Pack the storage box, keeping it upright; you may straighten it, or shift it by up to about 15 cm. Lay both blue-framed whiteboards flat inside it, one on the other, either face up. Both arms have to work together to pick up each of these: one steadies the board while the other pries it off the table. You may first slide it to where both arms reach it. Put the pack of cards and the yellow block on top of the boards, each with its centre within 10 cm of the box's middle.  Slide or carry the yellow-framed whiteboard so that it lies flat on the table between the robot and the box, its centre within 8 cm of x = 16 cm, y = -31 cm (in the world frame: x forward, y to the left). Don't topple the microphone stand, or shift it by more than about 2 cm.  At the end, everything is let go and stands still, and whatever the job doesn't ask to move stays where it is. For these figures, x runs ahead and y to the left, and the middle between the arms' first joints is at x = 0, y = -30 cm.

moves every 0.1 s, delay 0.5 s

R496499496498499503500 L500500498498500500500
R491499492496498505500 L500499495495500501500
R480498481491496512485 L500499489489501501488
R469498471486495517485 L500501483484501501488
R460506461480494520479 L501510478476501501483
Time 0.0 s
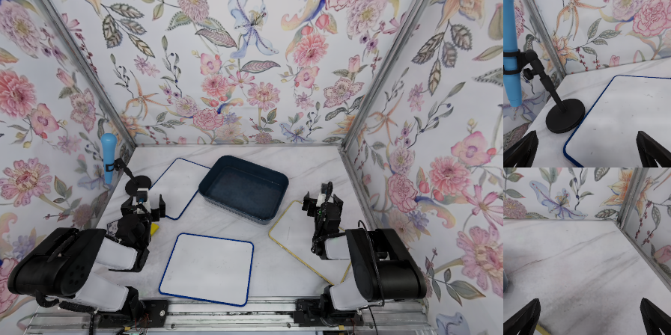C550 R571674363522527594598489481094 L401668359476510597594527520094

R457517455473495520486 L500522476469502501489
R453527447467497518475 L501531473463502501481
R450529440464500516482 L501536468459503500486
R449530432465503510472 L501540459454503498475
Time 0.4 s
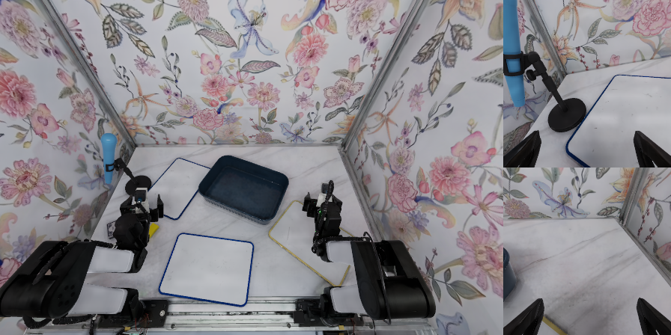C550 R567669360517531594599496484079 L401663356476512596594528520082

R454530428466508504481 L501540452451504496482
R460530428473512497471 L502542442446504492469
R466527431480515491480 L504545434442505488477
R470525436490516488480 L506548427440504483476
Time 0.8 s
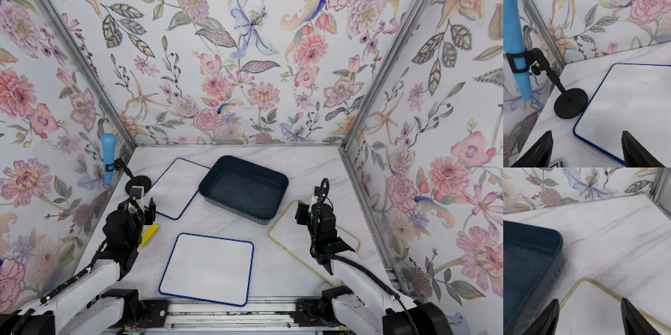C550 R548669347497552586599514495049 L401663350477533592594531512059

R471520441499516487489 L509550422439504479487
R470517448510513489500 L512546424445503477490
R467515453517511492500 L514538430451503476500
R481510472517510496500 L515525445464502480500
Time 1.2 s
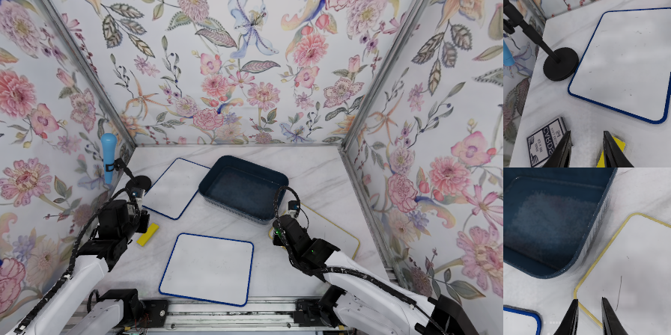C550 R524678324491576565599515497011 L400670339482570569596528497019

R495505491514509499500 L513515461475502484500
R507500506511509501500 L511504477487502490500
R508500509509506499500 L508498486493502493500
R507504508508503497500 L507496491496502495500
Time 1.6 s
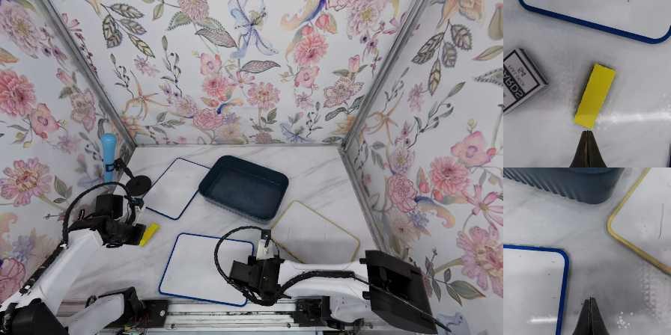C550 R507688302503578562600500495000 L400686320499598520599503489000

R506507507507501496500 L505496492496501496500
R506507507506501496500 L505496493496501497500
R508507507506501496500 L504496493496500497500
R508504506506500496500 L504497494497500497500
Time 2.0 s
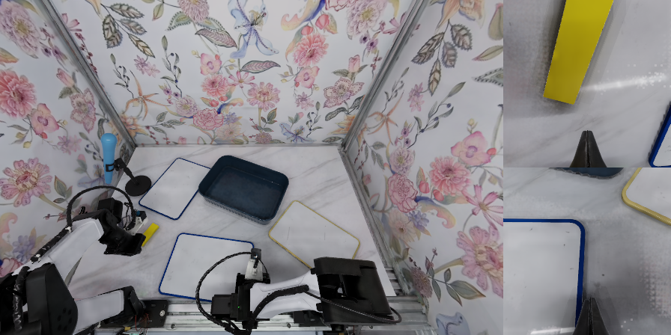C550 R504692297505574567599503489000 L402690312510600502599491489000

R508502505505500496500 L503498495498500498500
R509502504504500495500 L502500497
R509502504503500495500
R510502503503500495500
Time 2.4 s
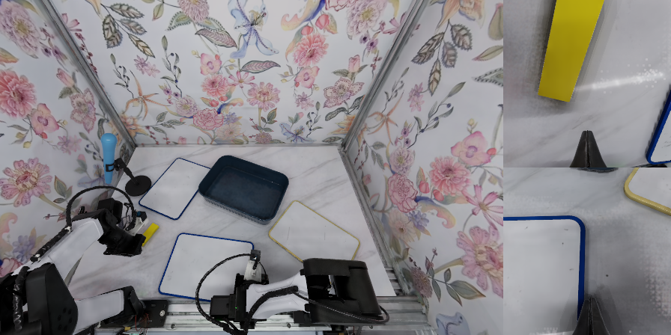C550 R503696298506573568599504488000 L402690311511599501599489488000

R510502503503500495500
R509502502502500495500
R509502502501501495500
R508502500500501496500
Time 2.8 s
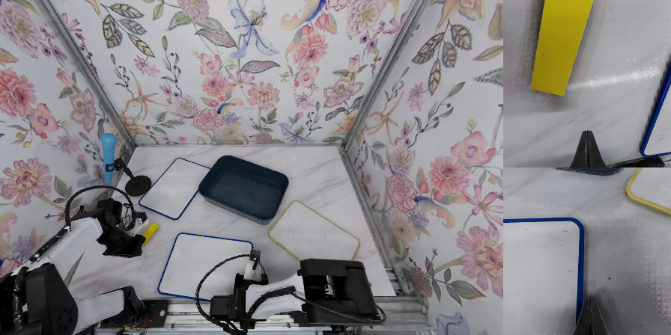C550 R503696298505572570599505488000 L403689310513599499598487488000

R507502499500501496500
R507502498499500497500
R506502498498500497500
R506502498498500497500
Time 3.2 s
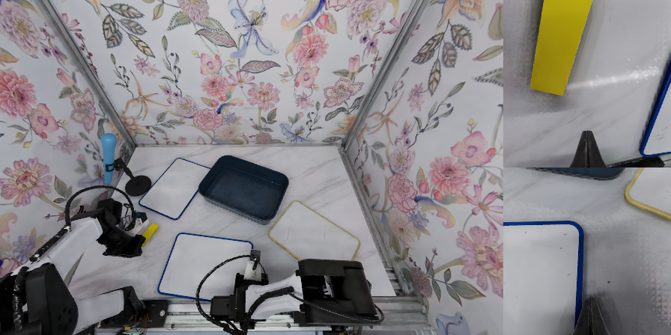C550 R503696299505569572599504488000 L403689310513599499598487488000

R505502498498500497500
R504502497498500498500
R503502498
R502502498
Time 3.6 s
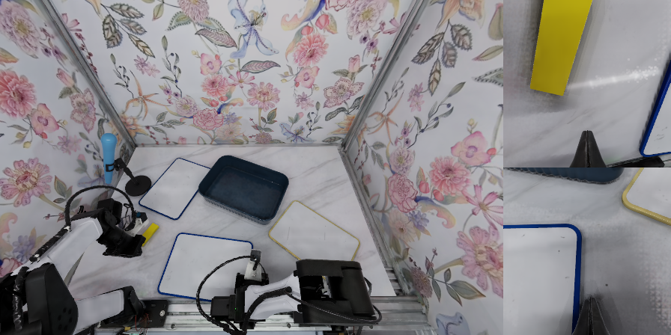C550 R504696300506568573599504488000 L403689310513599499598487488000

R502502499
R502502498
R502502499
R502501499
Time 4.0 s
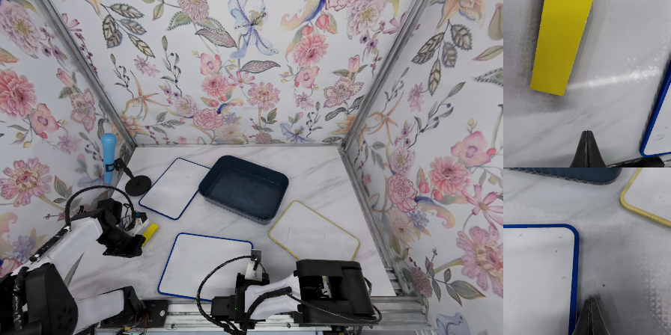C550 R504696300508568573599502488000 L403689310513599499598487488000

R502501499
R502501499
R502501499
R502501499
R502501499
R502501499
R500501499
R498501500
R493501501
R488500502
R482500503
R475500504
R466500505499500503500
R457500505499499506500
R451500505499499508500
R447500505499499510500
R447500504499499511500
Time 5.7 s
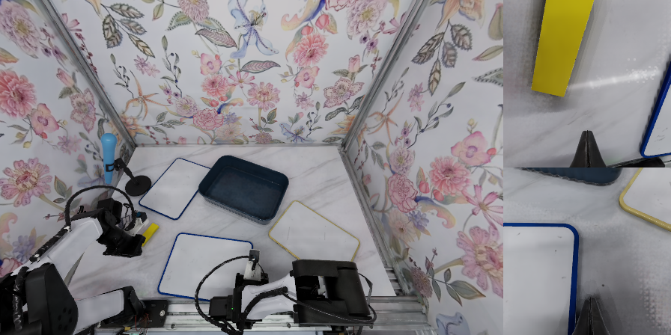C550 R504696300512568573599496488000 L403689310513599500598487488000

R448500504500499511500
R460500503500499511500
R470499502500499511500
R479499501500500511500
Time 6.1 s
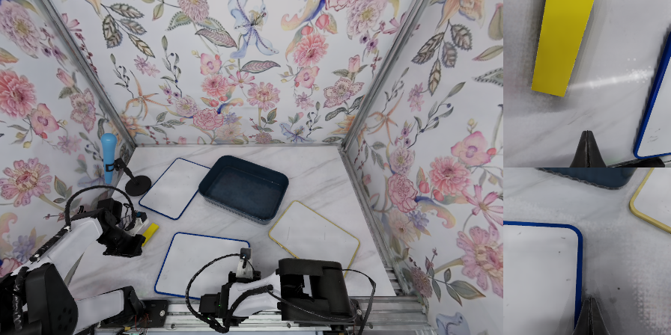C550 R498695301516567572599490487000 L403689310513599500598487488000

R481499501500500511500
R481499501500500511500
R481499501500500510500
R481499501500499510500
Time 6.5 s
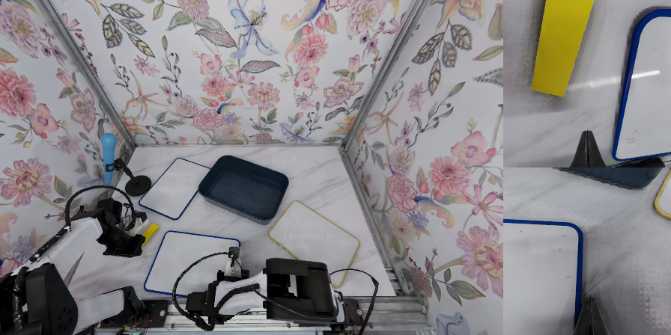C550 R491696302515568572599491488000 L403689310513599500598487488000

R481499501500499510500
R481499501500500510500
R481499501500500510500
R481499501500500511500
R481499501500500511500
R481499501500500510500
R481499501500499510500
R481499501500499510500
R481499501500500510500
R482499501500500510500
R486498501500500510500 L505490499
R490498500500500510500 L509481499
R497492500500500510500 L516492499
R504486500500500509500 L521508500
R503473500499500507500 L517517497
R497462501500500506500 L510519497499497499500
R492457502489502513500 L504515502501496500500
R491458502476504519500 L503514504501497500500
R492465502468502527500 L503514502
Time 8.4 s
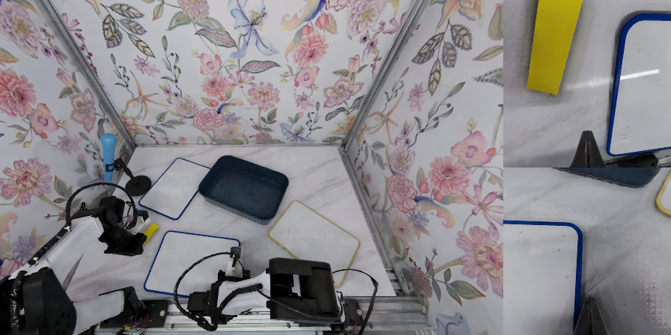C550 R492696301512569571599495488000 L407688311513599499598487486000

R491474498465498532500 L503513501
R489489493468490537500 L503510501
R485497491471485542500 L503507501
R477501493480479548500 L502504501
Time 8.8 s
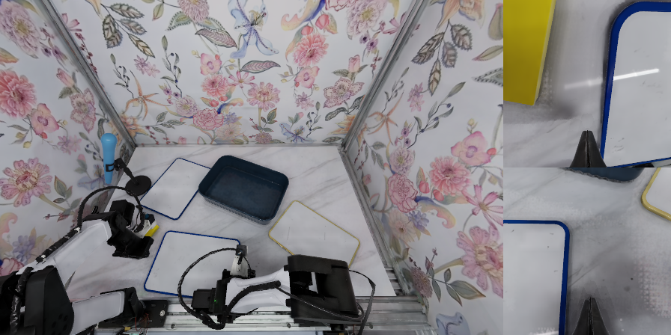C550 R495689300510580560599499484000 L409693309513599498598487488000

R469499497488476554500 L502503500
R462494502498479546500 L502503498
R457486508505484537500 L502503498
R454479515511488527500 L502502498
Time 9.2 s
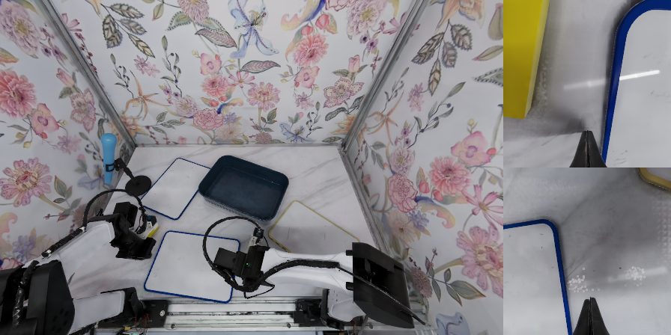C550 R501687299487596524595519476000 L410696310513599498599487489000

R463485516511493519500
R470490517511496513500
R475493517511498511500
R480496516510499508500
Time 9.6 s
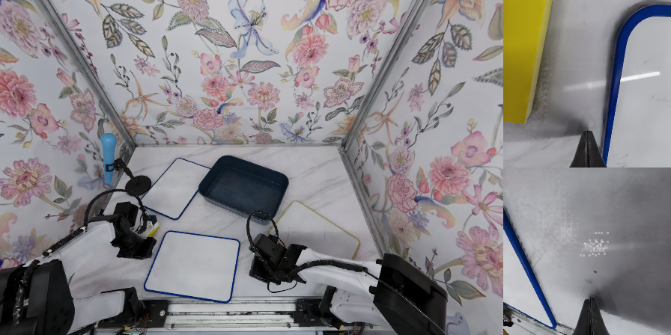C550 R503695295453588502586546479000 L410696310512599499599488489000

R484499514509500506500
R488500513508501504500
R492501511508501502500
R500500500500500500500
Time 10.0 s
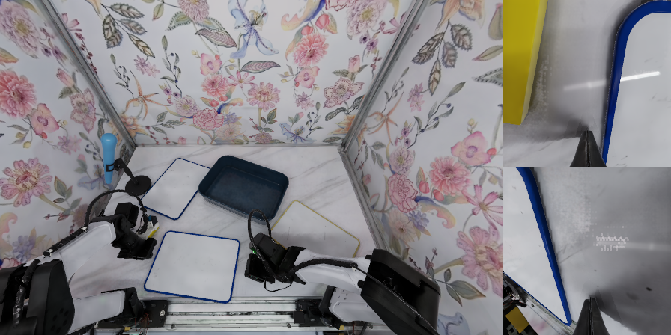C550 R496696295443582500581556485000 L410696310512599499599488489000

R500500500
R502495500
R502495502
R501495503
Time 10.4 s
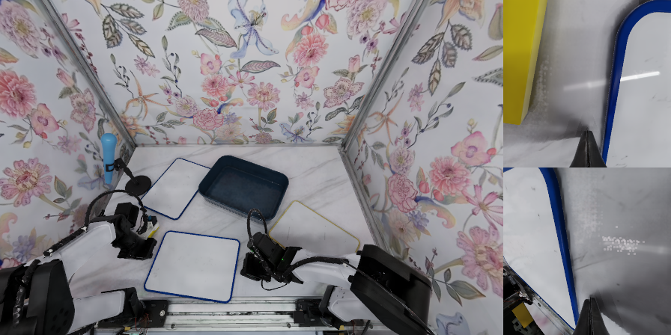C550 R493696296439579500579560486000 L410696310512599499599487489000

R500495505503501500500
R499495506503501500500
R499495506503501500500
R499495506504501500500
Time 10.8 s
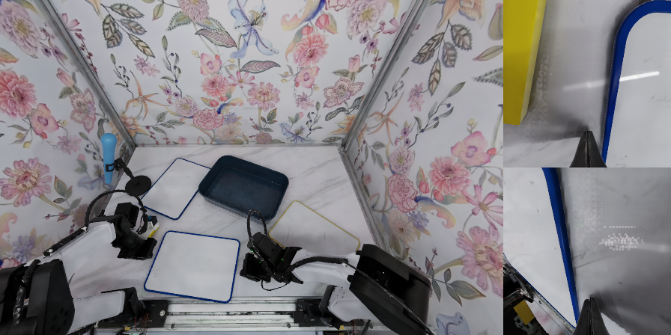C550 R493696295439579498579560486000 L410696310513599499599487489000

R499495506504501500500
R498495507504501501500
R497495507504501501500
R496496507503501501500
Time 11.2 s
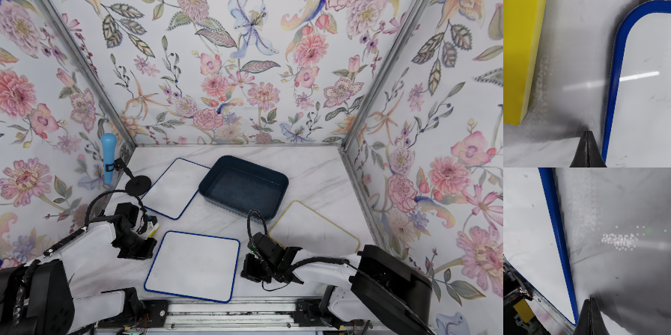C550 R494696294439579497579560486000 L410696310513599499599487489000

R496496506503501501500
R496496506503501502500
R496496506503500502500
R496496505503500502500
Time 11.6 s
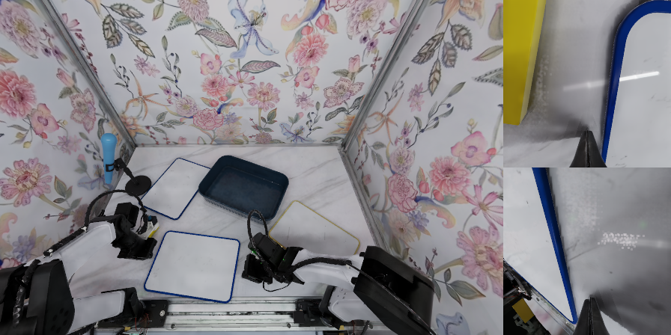C550 R495696294440580496580559485000 L410696310513599499599487489000

R496496504502500502500
R495496502
R496496502
R496496501
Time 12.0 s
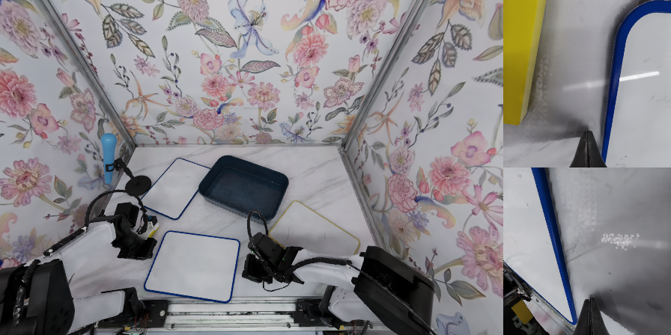C550 R495696294441581497580558485000 L410696310513599499599487489000

R496496501
R496497500
R497497499
R499499498
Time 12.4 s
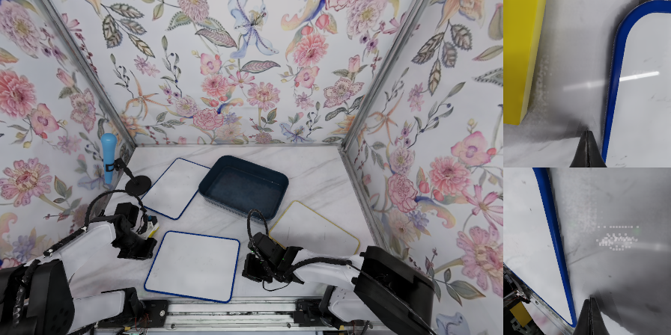C550 R495696295441581499580558486000 L410696310513599499599487489000

hold
hold
R498500502502500501500
R495498509506501501500
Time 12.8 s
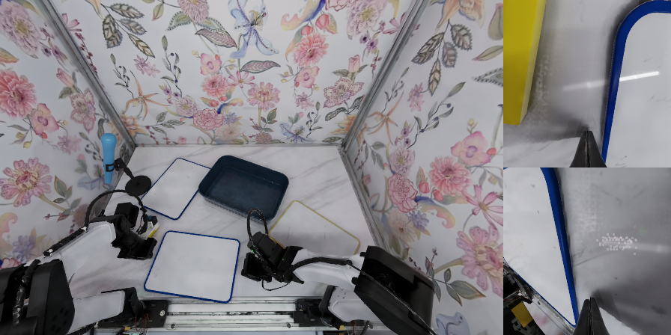C550 R494695296440580499579559486000 L410696310513599499599487489000

R494497512508502501500
R496498510507502500500
R497500507505502499500
R499501504503501499500
R500502503
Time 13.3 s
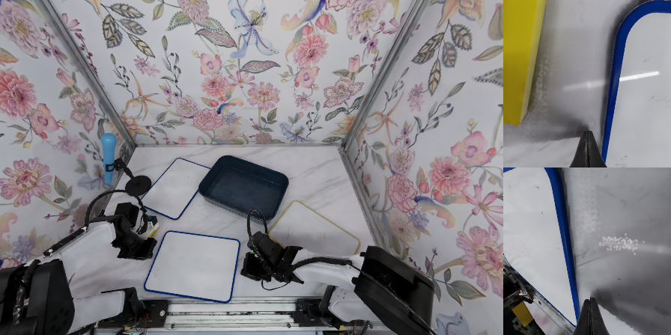C550 R493694296439579500578561487000 L410696310513599499599487489000

R500502502
R500502502
R500502502
R500502501
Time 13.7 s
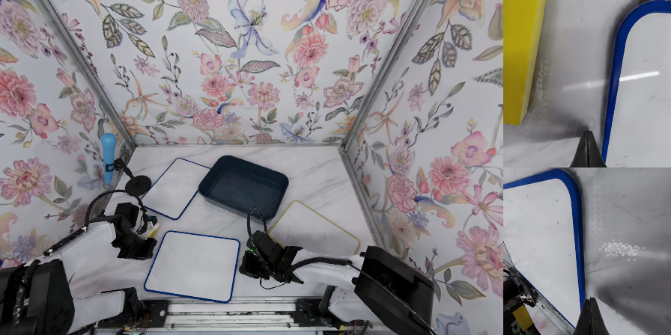C550 R492693298438578505578562489000 L410696310513599499599487489000

R500502500
R501502499
hold
hold
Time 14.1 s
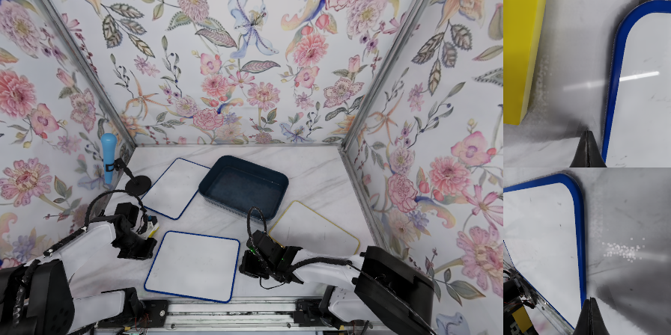C550 R492693299438578506578562489000 L410696310513599499599487489000

R501503499
R501504499
R500507499
R501509499
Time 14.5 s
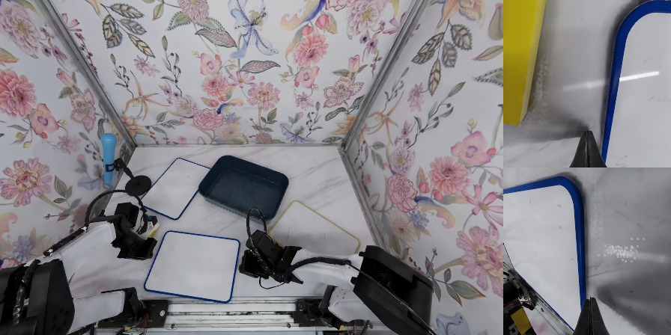C550 R492694299439579506578562489000 L410696310513599499599487489000

R502509499
R503508498
R504507497
R505507497
R506507496
R506506496
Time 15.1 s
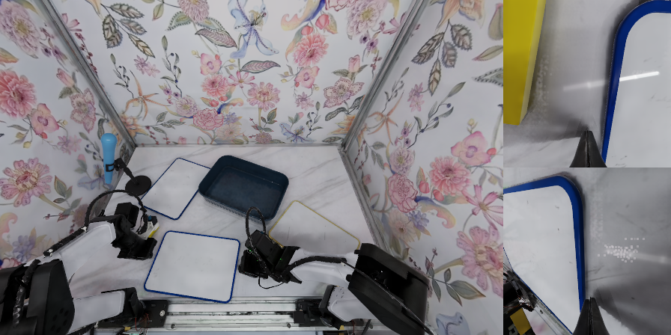C550 R491695299439579506578562490000 L410696310513599499599487489000

R507507496
R506505496
R503503498
R504503498
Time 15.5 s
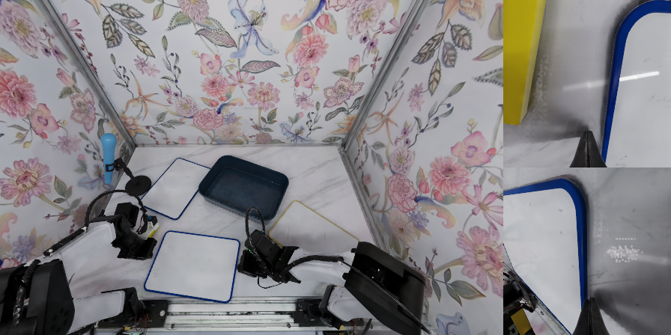C550 R490695300438578507577563490000 L410696310513599499599487489000

R504503498
R504503498
R504503498
R504503498
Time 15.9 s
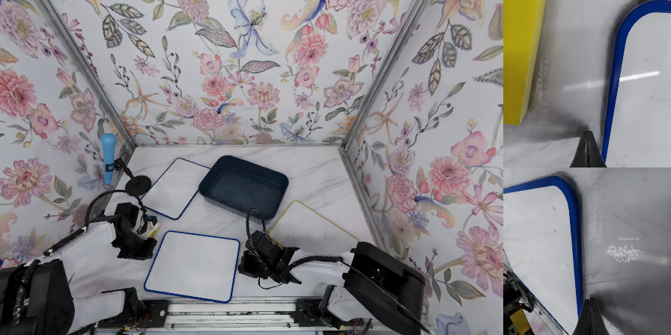C550 R491696299438578507577563490000 L410696310513599499599487489000

R504503498
R503503497
R503503497
R503503497
R503503497 L507500499
R503502498 L515500497
R502501498 L520500496
R502501498 L521499497
R499500499 L514499499501497499500
R496500500 L512499500501497497500
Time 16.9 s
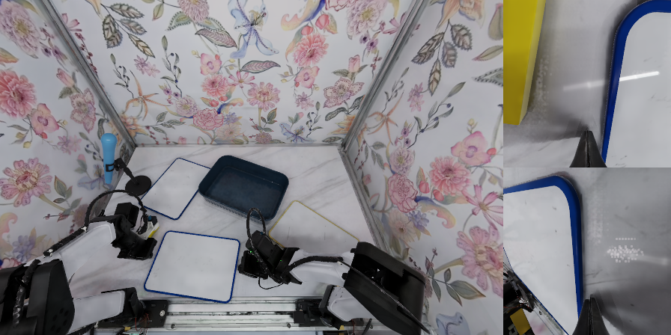C550 R491696299437578507577563490000 L411696310513599499599487489000

R491499501 L511499499500498495500
R488498501 L510499499500499495500
R488498501 L510499499500499495500
R489499500 L511499499500500495500
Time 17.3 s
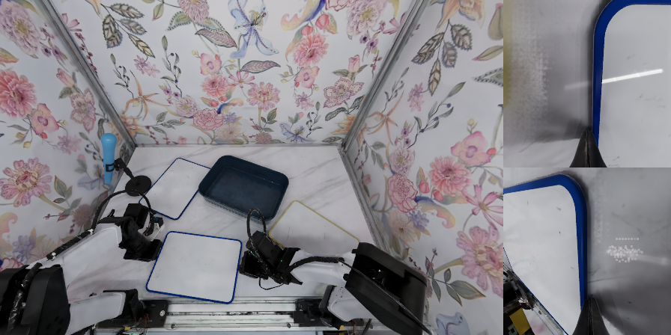C550 R492696299438578507577562490000 L415697309509600498599491487000

R489499500 L511499499500500495500
R488498500 L510499499500500494500
R486496501500499504500 L510499499500500494500
R485495501500499506500 L510499499500500494500
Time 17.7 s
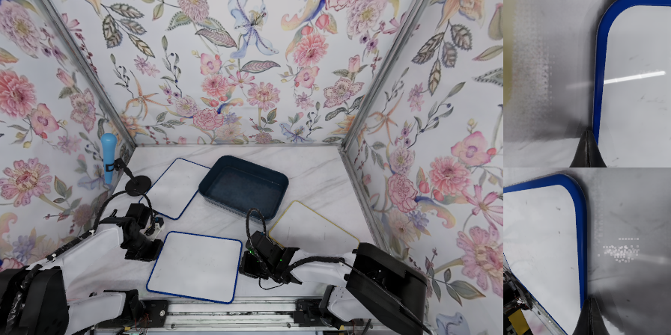C550 R492696299439579507579561490000 L415697309508600498599492488000

R483493501501498510500 L510499499500500494500
R482491502502499513500 L510499499500500494500
R480488502503498518500 L510499499500500494500
R479486503503498521500 L510499499500500494500
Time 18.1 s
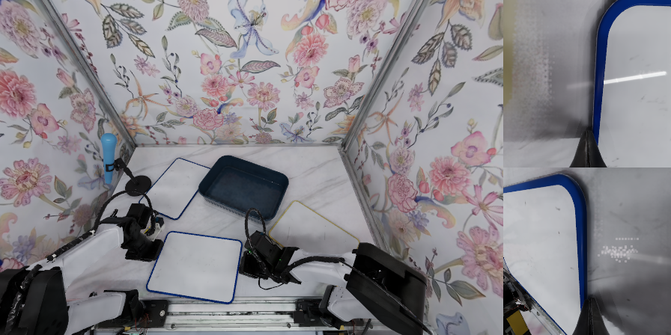C550 R492696299440580507579560490000 L415697309507600498599493488000

R478484503504497525500 L510499499500500494500
R478482503505497527500 L510499500500500494500
R481484503504497526500 L510499499500500494500
R484487502503498525500 L511499499500500493500
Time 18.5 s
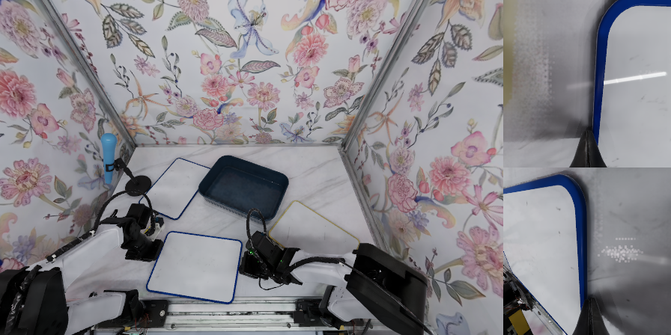C550 R492696299437577508576564490000 L415697309507600499599493488000

R486485501503498522514 L512499499500500493500
R487482501502499519506 L512499499499500493500
R486475502502499518507 L513499499499500492500
R488473501501499516500 L516499498499500490500
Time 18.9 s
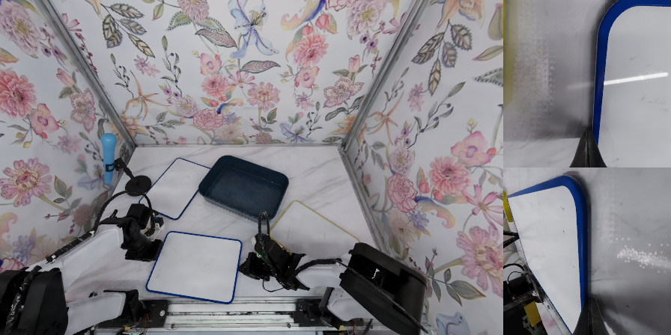C550 R491696299424564509564577492000 L414697309506600499599494488000

R486468502501498517509 L513499498499500492500
R484465503502498518506 L511499498499500493500
R481456505503498519506 L510499499499500494500
R479446507505498521500 L509499499499501494500
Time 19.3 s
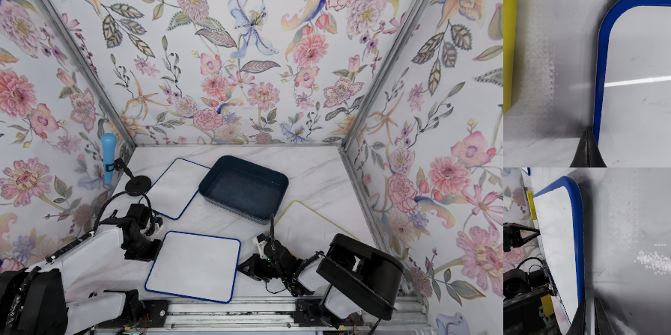C550 R491695299416553511552585492004 L414697309505600500599495488000

R477443508506499521500 L508499499499501495500
R476439510506499521500 L507499499499501496500
R472430511508499522513 L506499499499500496500
R468420512509498522513 L505500499499500496500
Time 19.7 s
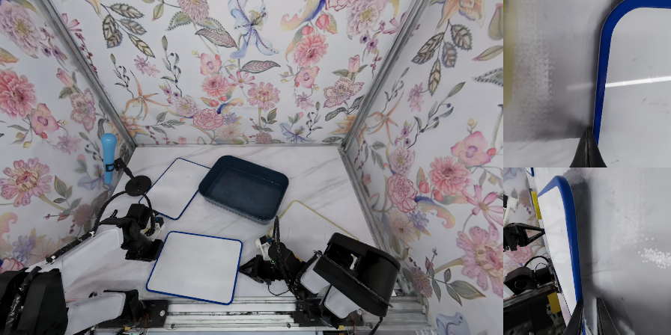C550 R493694297413549510548587488012 L415697309508600499599492489000

R463410514511498523519 L501500499499501497500
R459404516512498523512 L497500500499501497500
R458401515512498523518 L495500500499501496500
R460404513511498521512 L495500500499502495500
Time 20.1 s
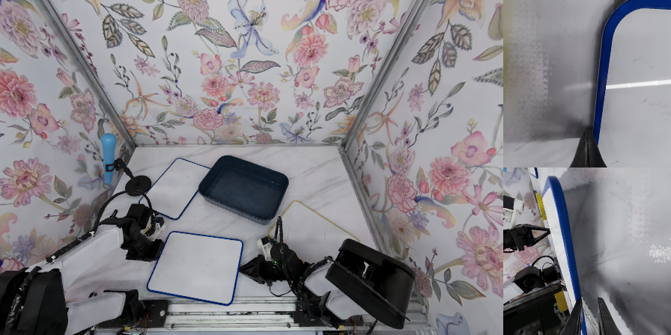C550 R493691296412547510545588484020 L416697309509600499599491489000

R465416508509498517515 L496500499499502496500
R472430505506498513509 L495501499499503498500
R480450504504499509508 L492501500499502502500
R485459505504501507500 L487502500499502506500
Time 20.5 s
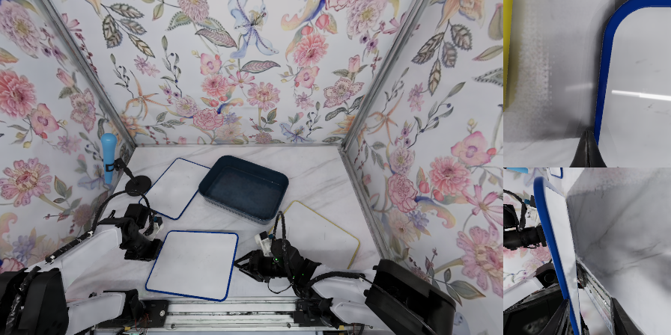C550 R487674299408537512536593487043 L414697309509600500599491490000

R488461506505501509500 L485503500499501508500
R489460506506501511500 L483503500499501509500
R489458507507501512500 L482503500499501510500
R488457507508501513500 L483503500499501510500
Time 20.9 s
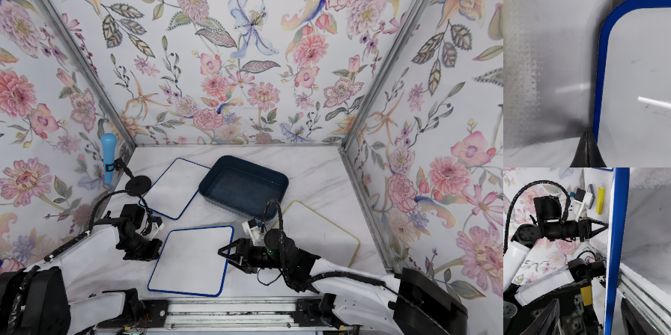C550 R480659299405530509529595492059 L417696309520598500597480489000

R488456507508501514500 L483503500499501510500
R488454507508501514500 L484503500499500509500
R489457507508500514500 L486502501499500508500
R492465505507500512500 L490500502501500506500
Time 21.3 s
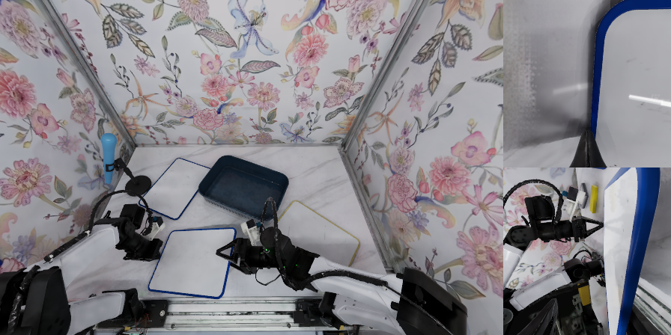C550 R479661299406534509533594489061 L418696309521598500597479488000

R495478503505500508500 L493499503501500504500
R498488502503500505500 L496498503
R499493501502500503500 L498498503
R499495501 L499498503
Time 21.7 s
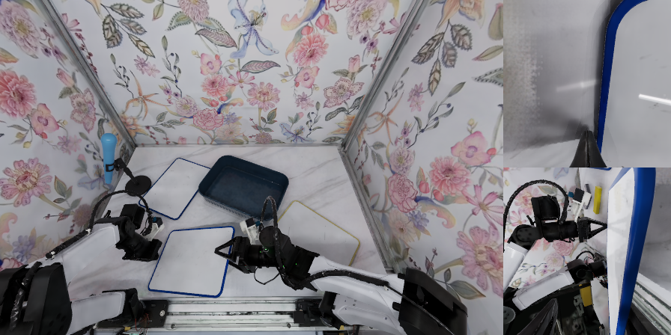C550 R478655300405530510529595492061 L415697308517599497598483488000

L500498503
L501498503
L501499502
L501499501
